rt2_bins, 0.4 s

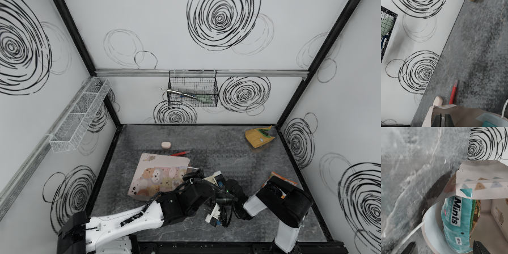R 214 16 58, 12 94 -32, -2 33 94, 52. L 255 22 253, 89 -26 -38, -46 -41 -79, 4. Camera -75 64 892, 67 0 -74, 0 -100 1

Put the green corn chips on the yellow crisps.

0 131 153 121 127 114 127 112 128 128 128 128 128 128 255
